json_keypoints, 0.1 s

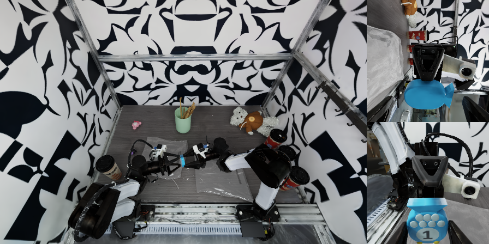R 202 53 176, -26 97 0, 97 26 0, 47. L 198 90 177, 25 -97 -1, 1 0 100, 88. Camera -127 59 895, 62 0 -78, 0 -100 0
{"right": {"points": [233.4, -62.4, 176.3, 169.9, 44.8, 175.6, 234.6, 62.2, 175.8]}, "left": {"points": [167.3, 205.9, 177.2, 198.3, 89.7, 230.4, 196.8, 89.9, 122.7]}}

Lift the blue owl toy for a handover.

{"right": {"points": [234.9, -63.7, 178.0, 177.6, 45.5, 177.4, 232.6, 59.6, 178.0]}, "left": {"points": [166.2, 208.7, 179.7, 194.4, 92.0, 233.9, 195.1, 92.3, 125.3]}}
